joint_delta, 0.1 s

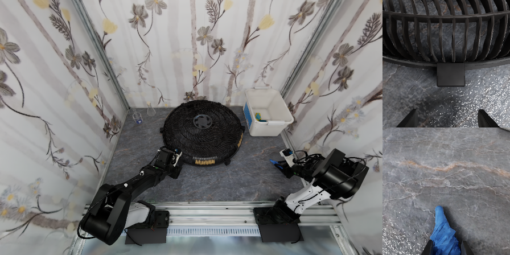R joints -50 97 35 -20 -48 -76, 259 -416 19, 64 40 -66, 51 -86 -3, 27. L joints -22 71 25 -10 5 6, 252 181 41, 47 -30 -83, -53 -85 0, 61. Camera -127 88 870, 62 0 -78, -3 -100 -2

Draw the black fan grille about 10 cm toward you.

R498426543394494496473 L500500500500500500499
